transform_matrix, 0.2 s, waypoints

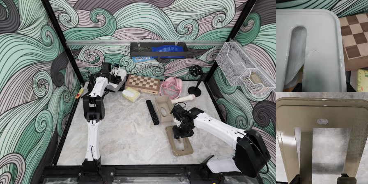R 186 -186 86, 0 0 -100, 17 -99 0, 52. L 646 230 128, 64 -31 -70, -43 -90 1, 51. Camera -137 75 878, 65 -1 -76, -1 -100 0
right matrix: 0.985 0.170 0.003 0.186 0.170 -0.985 0.001 -0.186 0.003 0.000 -1.000 0.086; gripper: 0.052
left matrix: 0.634 -0.430 0.643 0.646 -0.297 -0.903 -0.311 0.230 0.714 0.006 -0.700 0.128; gripper: 0.051

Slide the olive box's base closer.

right matrix: 0.986 0.164 0.012 0.187 0.164 -0.987 0.005 -0.182 0.013 -0.003 -1.000 0.095; gripper: 0.041
left gripper: 0.010
